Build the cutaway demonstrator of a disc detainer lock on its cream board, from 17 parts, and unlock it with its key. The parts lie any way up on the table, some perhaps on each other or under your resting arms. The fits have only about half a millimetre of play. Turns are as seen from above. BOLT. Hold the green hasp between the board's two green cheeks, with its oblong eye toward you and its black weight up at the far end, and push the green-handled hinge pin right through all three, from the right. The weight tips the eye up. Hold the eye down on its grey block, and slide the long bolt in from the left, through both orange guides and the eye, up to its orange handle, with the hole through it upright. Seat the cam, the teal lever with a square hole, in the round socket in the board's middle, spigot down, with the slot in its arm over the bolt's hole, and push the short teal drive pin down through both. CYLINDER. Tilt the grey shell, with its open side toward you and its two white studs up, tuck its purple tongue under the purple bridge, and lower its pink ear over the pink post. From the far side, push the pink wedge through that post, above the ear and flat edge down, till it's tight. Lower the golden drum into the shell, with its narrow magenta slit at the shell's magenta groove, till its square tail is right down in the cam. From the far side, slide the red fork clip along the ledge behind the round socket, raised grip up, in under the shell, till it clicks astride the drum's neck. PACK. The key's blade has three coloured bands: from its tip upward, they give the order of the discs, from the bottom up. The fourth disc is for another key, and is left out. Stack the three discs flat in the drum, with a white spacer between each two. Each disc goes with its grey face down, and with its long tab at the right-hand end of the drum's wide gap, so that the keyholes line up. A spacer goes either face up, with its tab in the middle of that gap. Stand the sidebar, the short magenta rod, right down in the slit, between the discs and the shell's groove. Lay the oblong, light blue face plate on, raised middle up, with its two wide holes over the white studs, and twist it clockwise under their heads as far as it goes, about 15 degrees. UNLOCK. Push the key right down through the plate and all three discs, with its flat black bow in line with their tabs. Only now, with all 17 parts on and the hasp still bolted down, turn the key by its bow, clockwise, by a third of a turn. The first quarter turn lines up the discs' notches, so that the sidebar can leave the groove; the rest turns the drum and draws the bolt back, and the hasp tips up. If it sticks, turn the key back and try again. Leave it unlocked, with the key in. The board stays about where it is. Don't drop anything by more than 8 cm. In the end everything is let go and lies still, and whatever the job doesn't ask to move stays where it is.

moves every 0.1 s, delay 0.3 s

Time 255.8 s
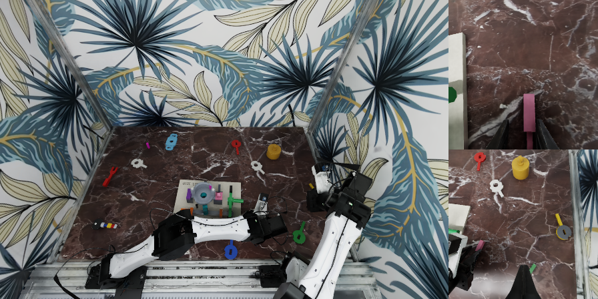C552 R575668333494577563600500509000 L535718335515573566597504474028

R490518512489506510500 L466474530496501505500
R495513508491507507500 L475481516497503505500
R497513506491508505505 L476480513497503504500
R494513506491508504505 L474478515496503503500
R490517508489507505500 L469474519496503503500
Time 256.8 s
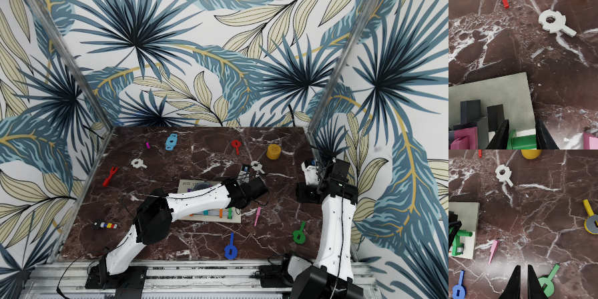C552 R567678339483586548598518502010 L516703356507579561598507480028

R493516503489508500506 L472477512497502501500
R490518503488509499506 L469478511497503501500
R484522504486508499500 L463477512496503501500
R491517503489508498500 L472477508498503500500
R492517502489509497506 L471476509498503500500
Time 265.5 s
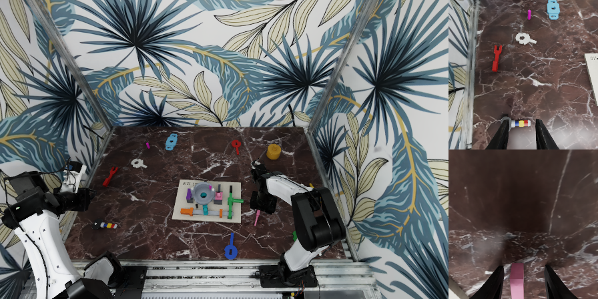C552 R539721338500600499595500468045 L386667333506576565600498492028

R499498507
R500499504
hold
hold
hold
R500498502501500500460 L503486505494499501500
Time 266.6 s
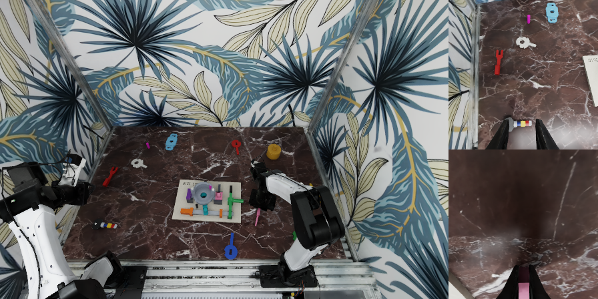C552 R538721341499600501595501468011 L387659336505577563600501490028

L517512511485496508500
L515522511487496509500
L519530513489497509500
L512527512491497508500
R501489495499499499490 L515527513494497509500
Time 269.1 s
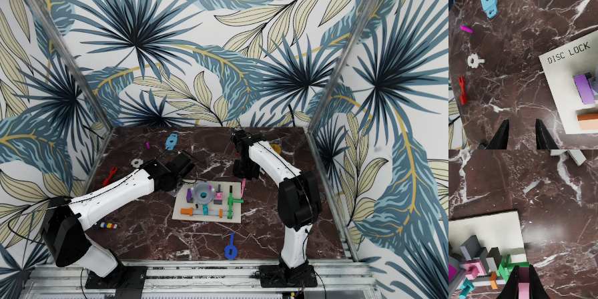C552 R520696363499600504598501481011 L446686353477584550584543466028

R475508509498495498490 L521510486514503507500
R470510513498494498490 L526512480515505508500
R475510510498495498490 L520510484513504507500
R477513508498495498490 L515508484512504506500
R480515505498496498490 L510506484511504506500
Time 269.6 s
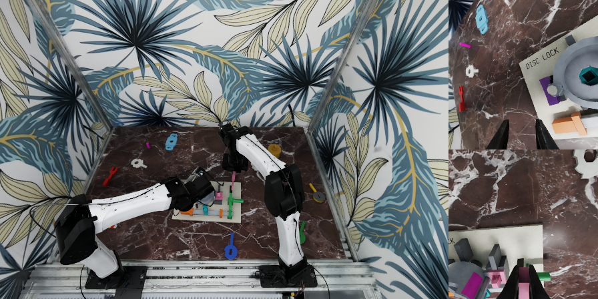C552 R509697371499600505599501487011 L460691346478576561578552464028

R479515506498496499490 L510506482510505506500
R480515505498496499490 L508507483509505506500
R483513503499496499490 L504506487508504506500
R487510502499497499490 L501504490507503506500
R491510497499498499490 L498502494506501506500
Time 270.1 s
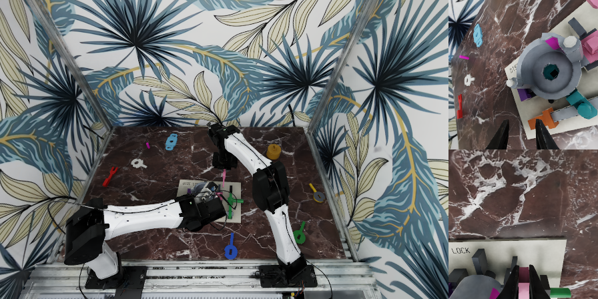C552 R499701376499600506600501492012 L469695338483569570573557462028

R494510496 L494502497505500506500
R497511494 L492502499504499506500
R498513492 L492501499504500505500
R498511492 L492501499504500506500
R496508493 L492501499504500506500
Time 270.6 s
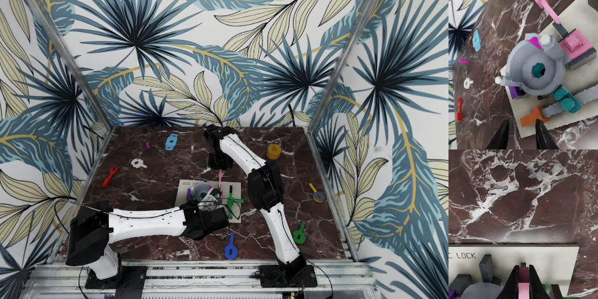C552 R496704377499600506600501494012 L472696335485567573571558461028

R496501495 L493501499503500505500
R496496497 L495501499502500504500
R496496497 L496501500
R496496497 L498500500
R496496496
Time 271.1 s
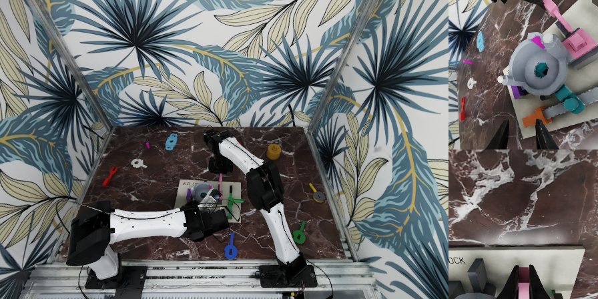C552 R496709375501600503600500494012 L471696335483564575570561463028

R496496496
R497497497
R498497498
R500497500
R501497500
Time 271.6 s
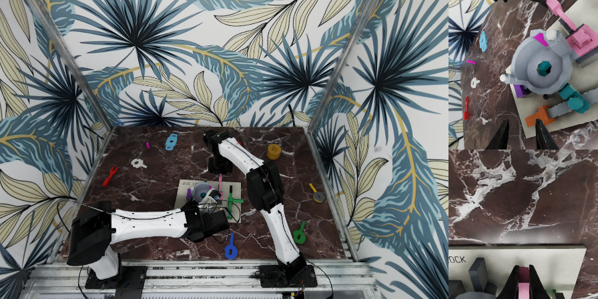C552 R496709375500600504600500495012 L470696335482563576569563464028

R501497500
R501497500
hold
hold
hold
hold
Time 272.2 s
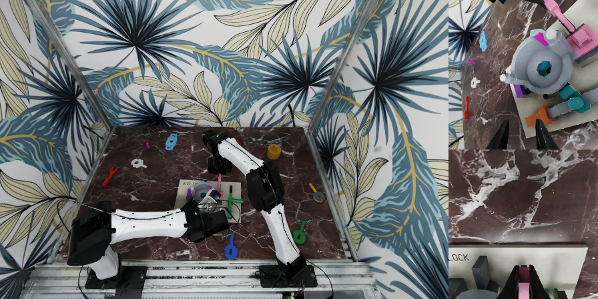C552 R495708374500600505600500495012 L470696335482563576569563464028

R501501497
R500501494
R500501494
R498500494500501500490
R496500494499501501490
R496502492497500501490
R496502492497500501490
R497503490496500501490
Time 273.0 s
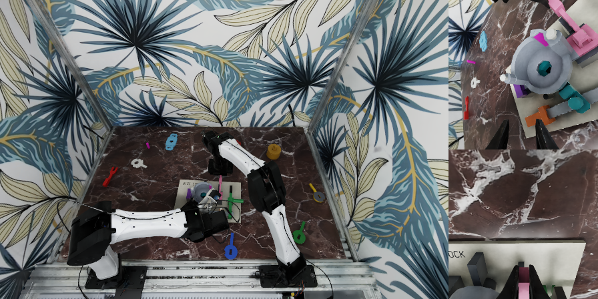C552 R496708372501600504600500494012 L470696335482563576569563464028

R497504488496500501490
R495504487496500502490
R494505487496500502490
R494506485495499501490
R494507482494499501490
R495506483495499501490
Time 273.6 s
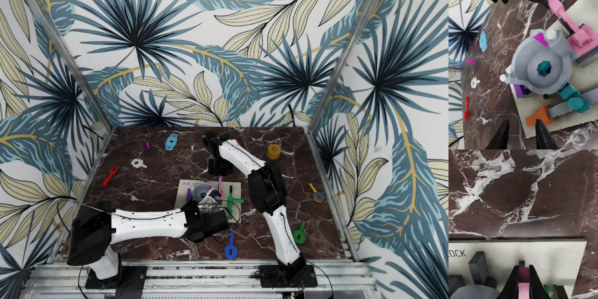C552 R496708372500600505600501494012 L470696335482563576569563464028

R497503485497500501490
R497502488
R498501493499500500490
R499501497500500499490
R500502499
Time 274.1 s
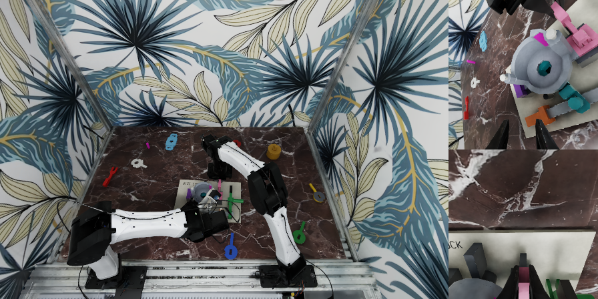C552 R495709367499600501600501494012 L470696335482563575569563464028

hold
R499502499
hold
hold
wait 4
R501501498499500499490
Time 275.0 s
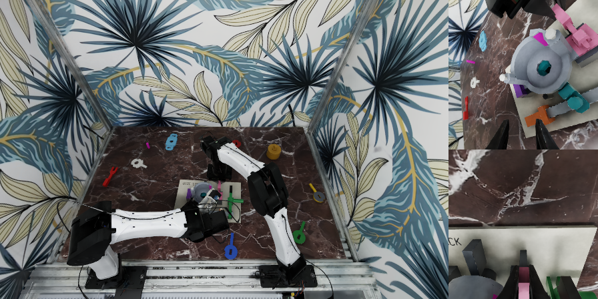C552 R495709366500600501600500494012 L470696335482563575569563464028

R503501496498500499490
R503501493497499499490
R503502490496499499490
R503502487495499499490
R502502485494499499490
R503502486494499499490
R503502485494499499490
R504502482493499499490
R504502480491499498490
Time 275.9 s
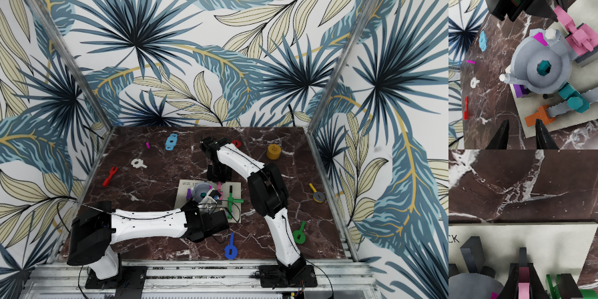C552 R495710365500600500600500494012 L470696335482563575569563464028

R505503477490499498490
R505503476489499497490
R506503473488498497490
R506504470487498497490
R506504467486498496490
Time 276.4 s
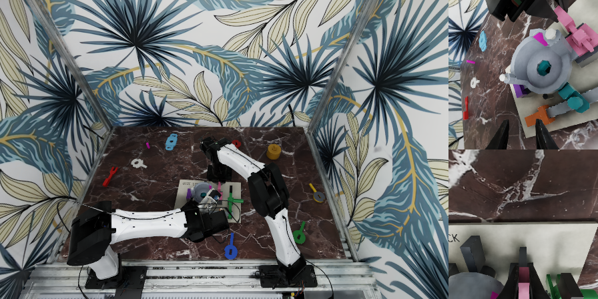C552 R495709365500600501600500494012 L470696335482563575569563464028

R506504464485498496490
R507504465485498496490
R507504465485498496490
R506503468486498496490
R506503471487499497490
R506502474488499497490
R506501477489499497490
R506500479490499497490
R506500482492499498490
R505499485493500498490
R505498488494500498490
R505498491495500498490
R505497493496500499490
R504496496497500499490
R504496499498501500490
R504495502499501500490
R503495505501501500490
R503494508
R503494509502501500490
R503496506
R502497503500500500490
R502499501
R501501499499500500490
R501502497
R501502497
R501502497
R501502497
R501502497
R501502497
R501502497
R501502498
R501502498
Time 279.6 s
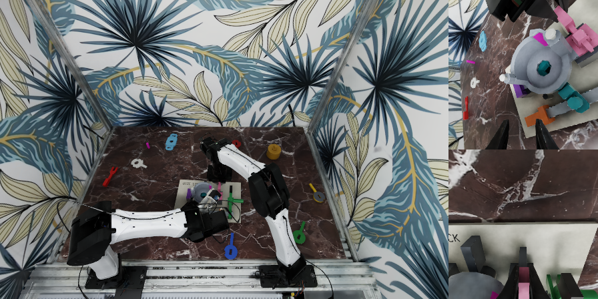C552 R495709365500600501600500494012 L470696335482563575569563464028

R500499500499500500514 L492489505496498500500
R500496503501500501500 L485477509492497501500
R499494505503500502500 L478466513489496501500
R497493507504500503491 L476468511490496501500
R497492508504500503506 L473468507490497501500
R496490509505501503510 L470470505490497501500
R496490509505500503508 L467468506489496500500
R496490509504500503500 L471471505491496499500
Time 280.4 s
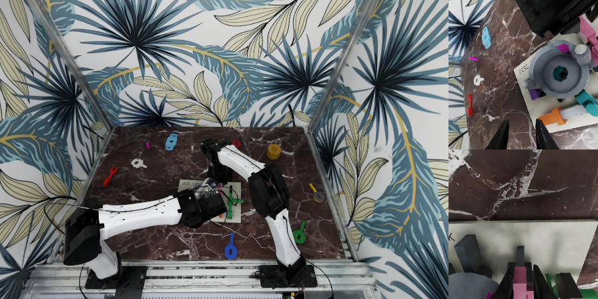C552 R495710364500600500600500494021 L467687340479569569572559463028

R496491509504500503500 L468473503491496498500
R497492508504500503500 L465476501489497497500
R497493507503500502500 L460475502488496496500
R498494506503500502500 L468479501491497496500
R499497504 L468483499491497495500
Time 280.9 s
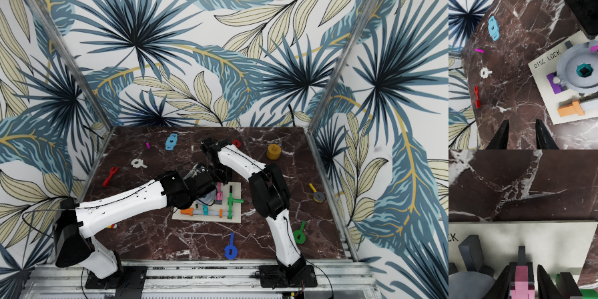C552 R495709364499600502600501494029 L457676345477577559575553461028

R500499503 L465487499489497494500
L460486501488496492500
R502489496498500499500 L457484501489496489500
R504478490496499497500 L458486497490497487500
R506469485495499496500 L460488495490498487500
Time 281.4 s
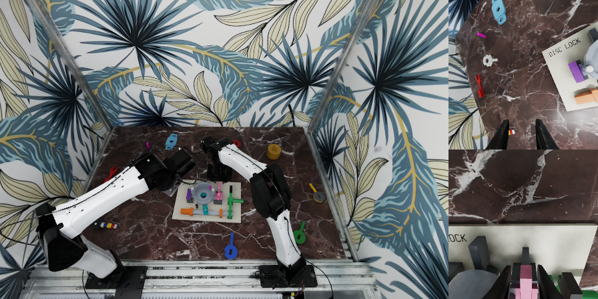C552 R494708366497600504600503494029 L444669348476584549581545463028

R508466489495499497500 L462487492492499486500
R509466493495499497500 L465486491495500484500
R509465499496499498500 L465485488497500483500
R509481497495499497500 L480488489498502487500
R517502506495497496500 L484486489501503488500
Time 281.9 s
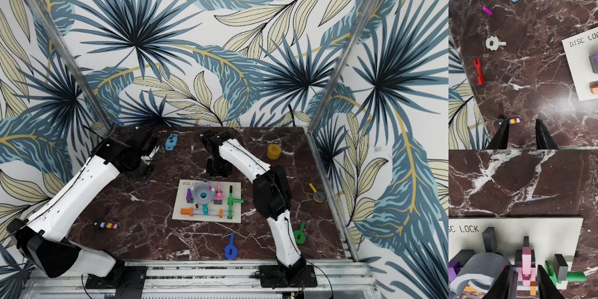C552 R494697366497600505600503494029 L424664350484592537591529469028

R525519516495496496500 L484485489503503487500
R528521529497494498500 L474481488505500485500
R521518528499494499500 L479481489506500487500
R519518528500494500500 L485483487508502488500
R519519527501494500500 L486486486509503488500
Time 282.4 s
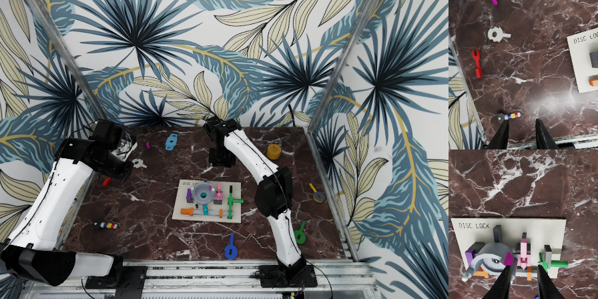C552 R498686371495599509600506495029 L411660348496594535596514474028

R521521532502494500500 L481486484511502488500
R518521529501495500500 L486491487509502490500
R522522530501496500500 L490498490511503492500
R524522528501495500500 L490504492513503493500
R527522530502495500500 L484505492517501494500
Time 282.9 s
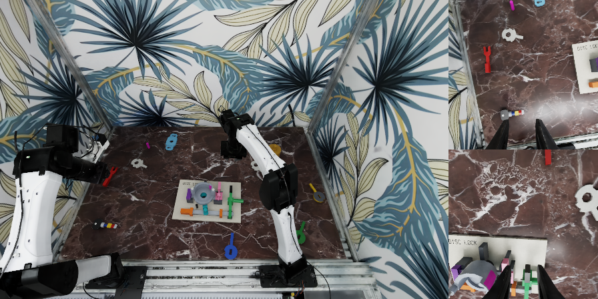C552 R508686382493599514600507498029 L398653342503590544598505483028

R523521526501496500500 L488499497517501497500
R523521526502496500500 L492508499516502498500
R524522526502495500500 L493519498513501498500
R529522527502495500500 L490531494511498498500
R525523523501496500500 L492522497510499499500
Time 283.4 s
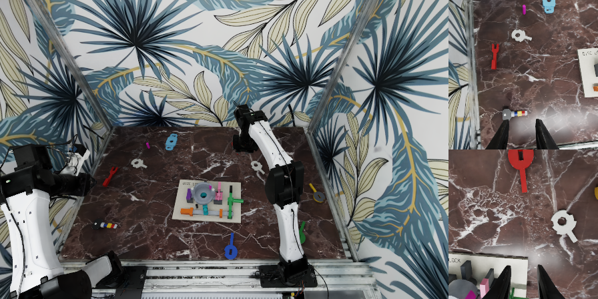C552 R520688393494598520600507499029 L390656336506584554599500489028

R527523523501496499500 L496510502510501500500
R527521523502495499500 L497502506510503501500
R532521525503495499500 L498503505509502500500
R526521521502495499500 L500503504507502500500
R529521520502496499500 L502500504507502500500
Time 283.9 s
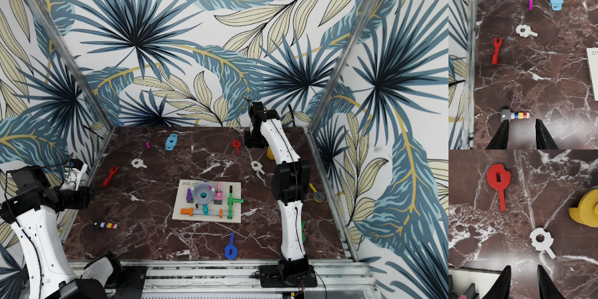C552 R533689401494597525600506501029 L386667332505581559600499494028

R530521520502495499500 L502497505506503500500
R534522522503495498500 L502497505506503499500
R529522519502496499500 L502498505505502499500
R529526516501497499520 L503498505505502499500
R525528514500497499520 L503499504504502499500
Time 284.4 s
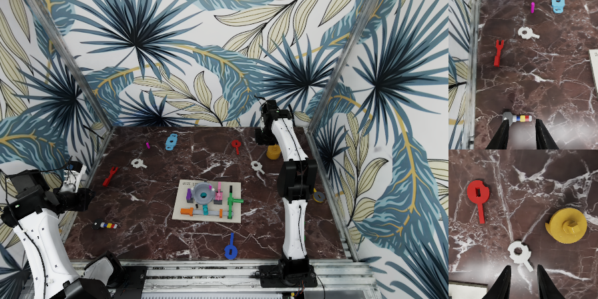C552 R546690407496595531600503504029 L385668332504579561600499494028

R523531512499497499510 L502498502503502500500
R522534510498498500500 L501499501
R518534507497498500500
R512533505497498501500
R508533503496498501522
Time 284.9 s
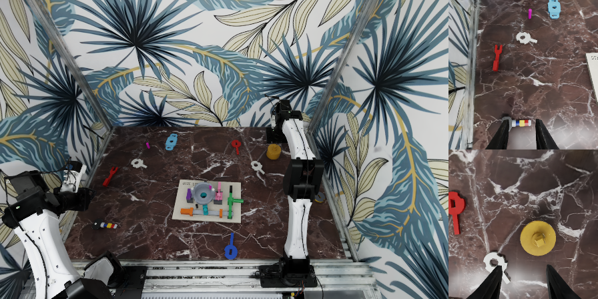C552 R559691412499593536600500504049 L386667333506576565600499492028

R506533502496498501522
R505532502496498501512
R503534501496499502523
R502534501496499502522
R500535500496499502511
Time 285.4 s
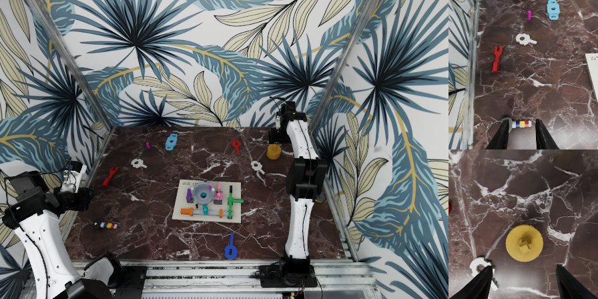C552 R564694413500593537600499504070 L386667333506576565600499492028

R499532501497498502500
R499528501497498502500
R499523501497499502500
R499520502498499502500
R499520501497499502500
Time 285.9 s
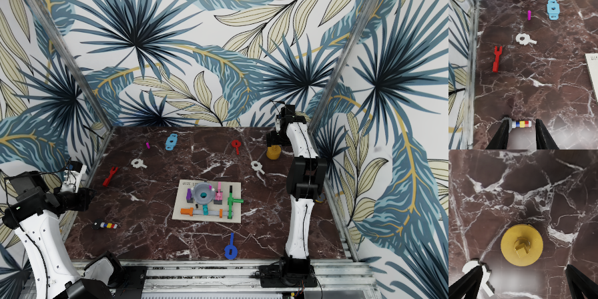C552 R565699413500593536600499504092 L386667333506576565600499492028

R499521501497499502500
R499521500497499502500
R500520500497499501500
R500518499497499501500
R500511499
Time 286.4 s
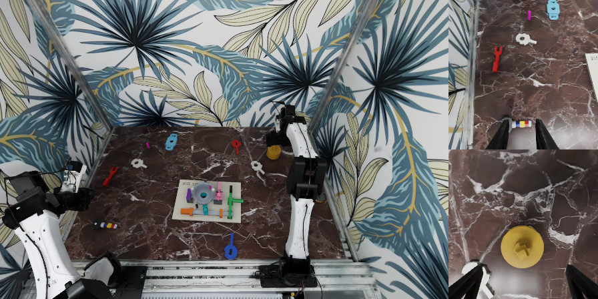C552 R565699414500593536600499504092 L386667333506576565600499492028

R499503499
hold
R500497500
R500498500
R500498500
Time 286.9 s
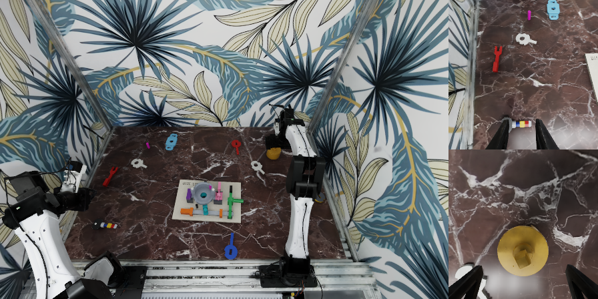C552 R565705413498594534600500505092 L386667333506576565600499492028

R500498499
R500498500
R500498499
R500496500
R500497500
R500497500
R500497500
R500497500
R500497500
R500497500
R500497500
R498502500499501499500
R497507500498501499500
R497508500498509499500
R498510501498518499500
R498507503499526499495
R495505505500529498495
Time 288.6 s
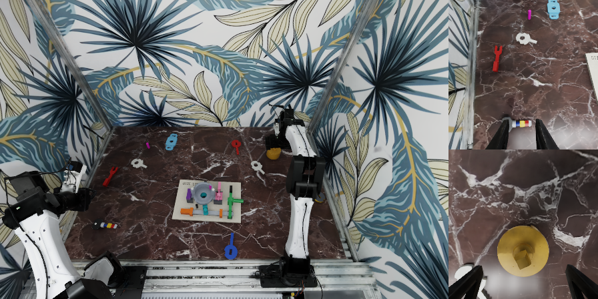C552 R565705413498594533600500504092 L386667333506576565600499492028

R494518507500526498494
R496530507499522499500
R499540505498517499500
R505541504497513498500
R508536503497508498500
